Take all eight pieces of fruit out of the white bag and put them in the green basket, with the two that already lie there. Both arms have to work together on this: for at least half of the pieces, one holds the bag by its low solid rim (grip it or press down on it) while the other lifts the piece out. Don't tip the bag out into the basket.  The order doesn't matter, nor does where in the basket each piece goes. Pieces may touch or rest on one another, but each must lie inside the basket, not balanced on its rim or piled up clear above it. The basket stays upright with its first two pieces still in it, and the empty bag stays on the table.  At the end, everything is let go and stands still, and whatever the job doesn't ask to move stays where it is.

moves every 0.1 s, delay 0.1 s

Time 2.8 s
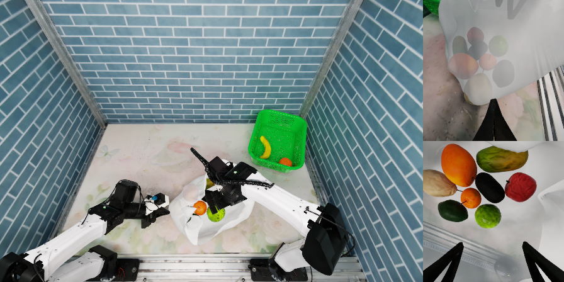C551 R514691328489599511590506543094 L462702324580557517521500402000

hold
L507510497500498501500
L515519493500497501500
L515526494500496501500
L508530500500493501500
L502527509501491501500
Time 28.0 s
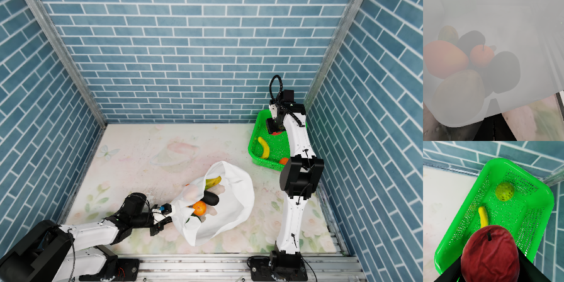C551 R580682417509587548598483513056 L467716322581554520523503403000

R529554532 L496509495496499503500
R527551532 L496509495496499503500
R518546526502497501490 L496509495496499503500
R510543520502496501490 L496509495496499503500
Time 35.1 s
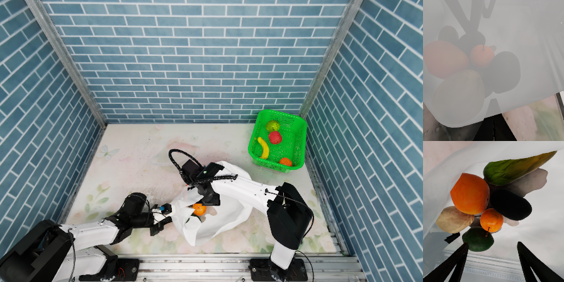C551 R494701333488599509599512505078 L467716322582554520523503403000

L496509495496499503500
L496509495496499503500
L496509495496499503500
L496509495496499503500
R497514501 L496509495496499503500
R494527503 L496509495496499503500
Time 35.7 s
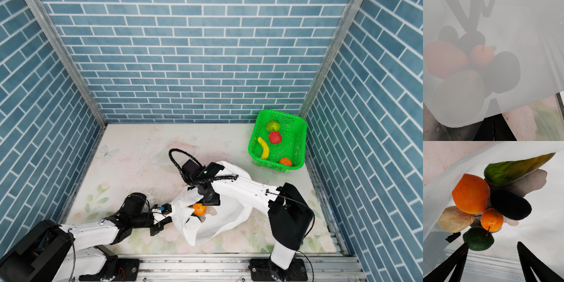C551 R493701333487599509599512505078 L467716322582554520523503403000

R492538504 L496509495496499503500
R490544506 L496509495496499503500
R490543507 L496509495496499503500
R490540507 L496509495496499503500
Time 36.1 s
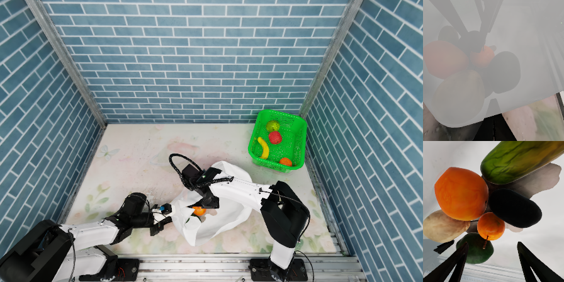C551 R493709333488599509599512506078 L467716322582554520523503403000

R491532506 L496509495496499503500
R492527506 L496509495496499503500
R494520504 L496509495496499503500
R496515503 L496509495496499503500
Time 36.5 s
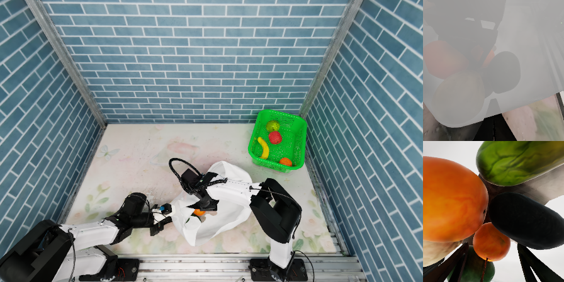C551 R491717334487599510599513506078 L467716322582554520523503403000

R498512502 L496509495496499503500
R499512500 L496509495496499503500
R500512500 L496509495496499503500
R501510499 L496509495496499503500
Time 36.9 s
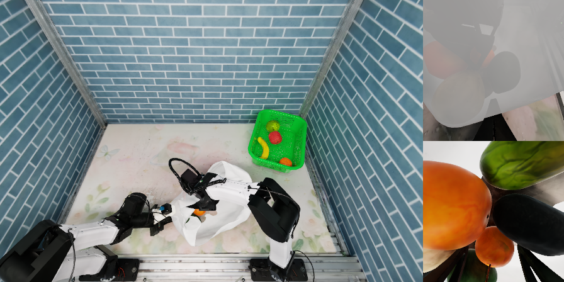C551 R490718335486598510599513506078 L467716322582554520523503403000

R501506499 L496509495496499503500
R501502500 L496509495496499503500
R500500500499500500460 L496509495496499503500
R500500500499500500460 L496509495496499503500
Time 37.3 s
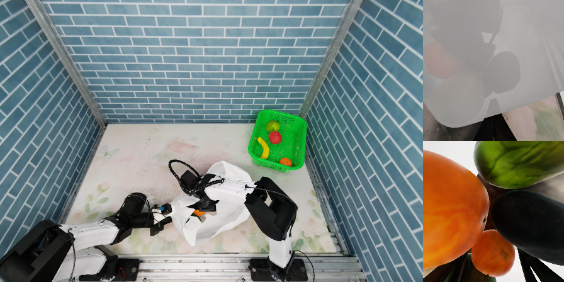C551 R490720335487599509599512506068 L467716322582554520523503403000

R500500500499500500460 L496509495496499503500
R500500500500500500460 L496509495496499503500
R500499500500500500460 L496509495496499503500
R500499500500500500460 L496509495496499503500
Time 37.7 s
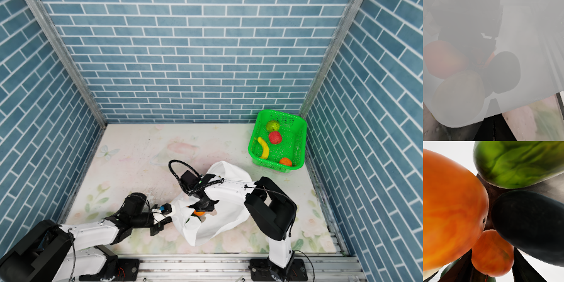C551 R490720335487599509599512506050 L467716322582554520523503403000

L496509495496499503500
L496509495496499503500
L496509495496499503500
L496509495496499503500
L496509495496499503500
L496509495496499503500
L496509495496499503500
L496509495496499503500
R500483500 L496509495496499503500
R501466501 L496509495496499503500
R507446507501499499490 L496509495496499503500
R514431512503499499490 L496509495496499503500
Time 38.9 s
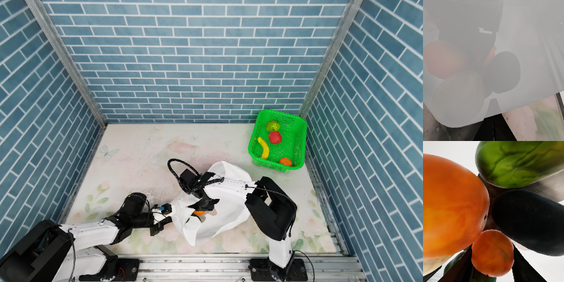C551 R490717335489599508599511506050 L467716322582554520523503403000

R527422518505498498490 L496509495496499503500
R540422522506497495490 L496509495496499503500
R555436529506496492490 L496509495496499503500
R564449533506495491490 L496509495496499503500
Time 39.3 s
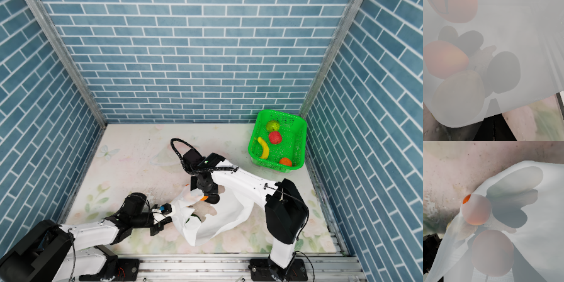C551 R495694343487598514599512505050 L467716322582554520523503403000

R572467538505494490490 L496509495496499503500
R573477542505493491490 L496509495496499503500
R570483545506492493490 L496509495496499503500
R566485547508491494490 L496509495496499503500
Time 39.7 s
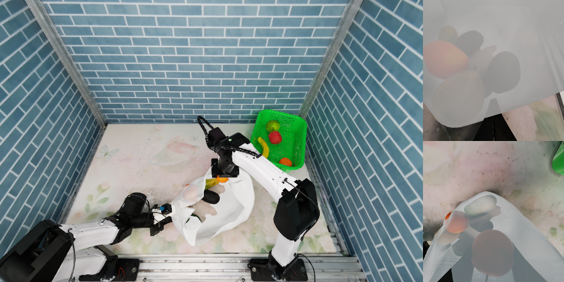C551 R517685357495598518600504504050 L467716322582554520523503403000

R564487549508490494490 L496509495496499503500
R562489551509490494490 L496509495496499503500
R561492555508490494490 L496509495496499503500
R561494556508490494490 L496509495496499503500
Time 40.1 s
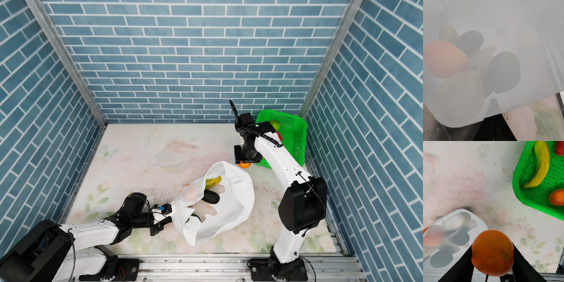C551 R540682372500597523600499505050 L467716322582554520523503403000

R560493557508490494490 L496509495496499503500
R560492557509490495490 L496509495496499503500
R558491556509491495490 L496509495496499503500
R557492555509491495490 L496509495496499503500
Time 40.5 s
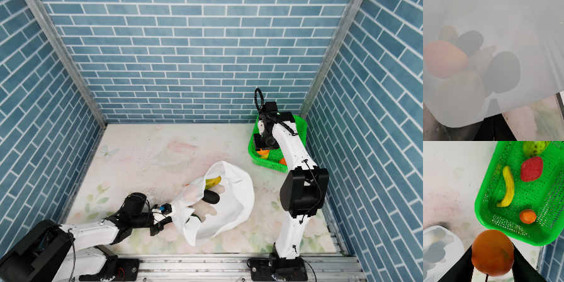C551 R562681389505596528599493508050 L467716322582554520523503403000

R547493546507491496490 L496509495496499503500
R539495537505492497490 L496509495496499503500
R520497520503493499490 L496509495496499503500
R506497509501494500490 L496509495496499503500
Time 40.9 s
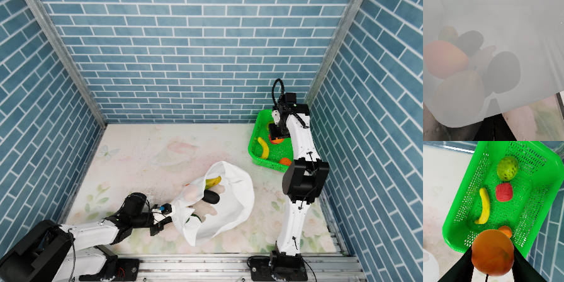C551 R580680403509593536599487510050 L467716322582554520523503403000

R498498501500495500490 L496509495496499503500
R496497502501495501490 L496509495496499503500
R496498503502496501490 L496509495496499503500
R496498503502497501490 L496509495496499503500
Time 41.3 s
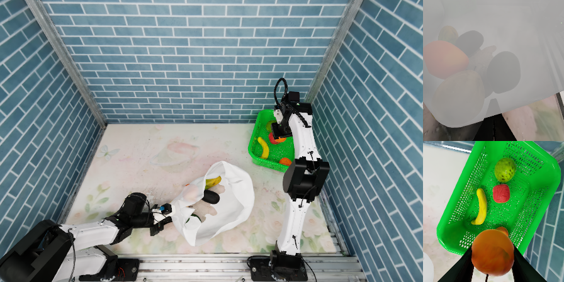C551 R581679404508593535598486512050 L467716322582554520523503403000

R497498503 L496509495496499503500
R498498503 L496509495496499503500
R499498503 L496509495496499503500
R499498503 L496509495496499503500
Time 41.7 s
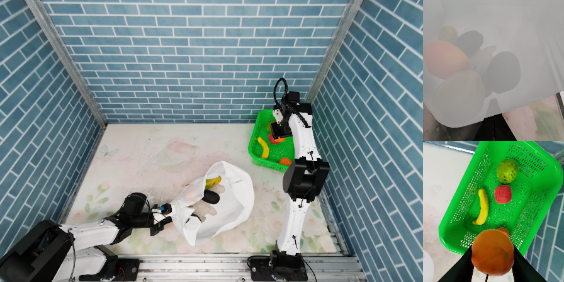C551 R581679404507593536598487514050 L467716322582554520523503403000

R500499502 L496509495496499503500
L496509495496499503500
L496509495496499503500
L496509495496499503500
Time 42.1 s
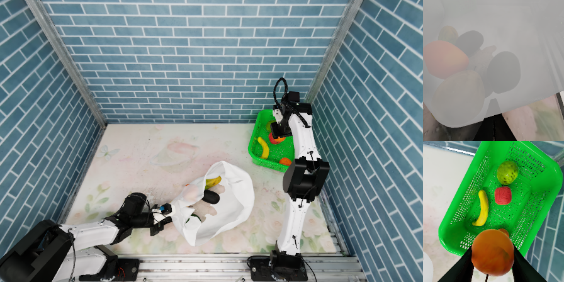C551 R581680405507593536598487514050 L467716322582554520523503403000

R500498500 L496509495496499503500
R500498499 L496509495496499503500
R500498499 L496509495496499503500
L496509495496499503500
R500498499 L496509495496499503500
R500498499 L496509495496499503500
R500498499 L496509495496499503500
R500498500 L496509495496499503500
R500497500 L496509495496499503500
R500497500 L496509495496499503500
R500497500 L496509495496499503500
R508512508499500500490 L496509495496499503500
R515527515 L496509495496499503500
R524546525498500500490 L496509495496499503500
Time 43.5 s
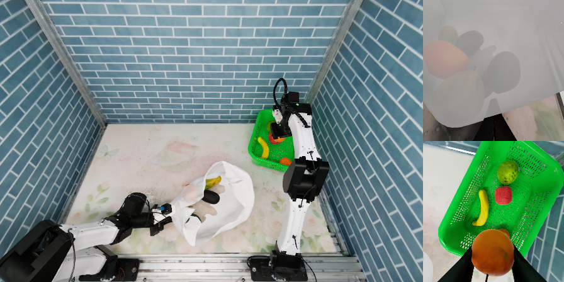C551 R581680405507593537598487515050 L467716322582554521523503403000

R531565533496500500490 L496509495496499503500
R532577530494500501490 L496509495496499503500
R528576525495499501490 L496509495496499503500
R516563514497498501490 L496509495496499503500
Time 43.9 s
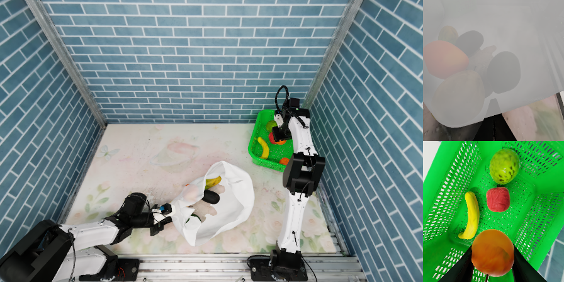C551 R588697412507594533598488514050 L467716322582554521523503403000

R508553509 L496509495496499503500
R504544505 L496509495496499503500
R503537505 L496509495496499503500
R503524507 L496509495496499503500
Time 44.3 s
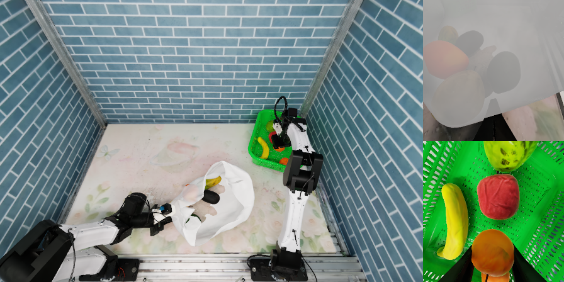C551 R591711413506595531598488516050 L467716322582554521523503403000

R503520505 L496509495496499503500
R503518502499500501520 L496509495496499503500
R502519499498500501520 L496509495496499503500
R502520497497500501518 L496509495496499503500
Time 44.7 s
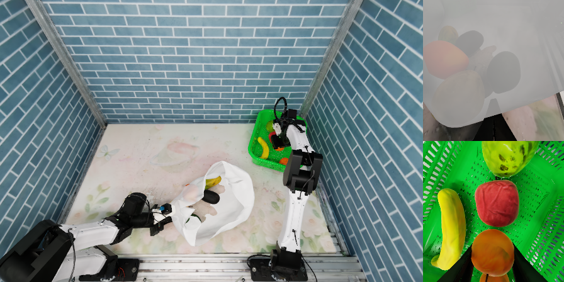C551 R591712416507594534598487516060 L467716322582554521523503403000

R502519497497500501500 L496509495496499503500
R502516498 L496509495496499503500
R502515498 L496509495496499503500
R502516497497500501500 L496509495496499503500
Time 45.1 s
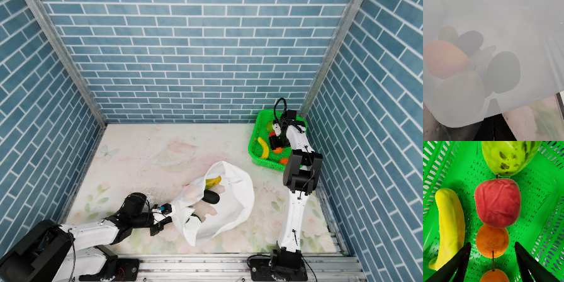C551 R591713416507594534598487516069 L467716322582554521523503403000

R501516496497500501500 L496509495496499503500
R501515497497500501500 L496509495496499503500
R502512497 L496509495496499503500
R502506499 L496509495496499503500
